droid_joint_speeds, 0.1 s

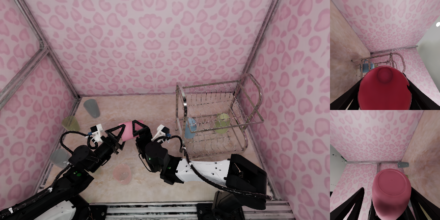R joints 66 84 46 38 36 90, 270 51 274, 87 49 -1, -1 -1 -100, 90. L joints -35 48 19 34 3 -82, 267 106 267, 79 -61 8, -15 -6 99, 77. Camera -132 -77 875, 64 1 -76, -1 -100 -2

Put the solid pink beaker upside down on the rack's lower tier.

[-0.05, 0.10, 0.11, 0.00, -0.05, 0.00, 0.03, 0.00, 0.00, 0.00, 0.00, -0.01, 0.00, 0.61]
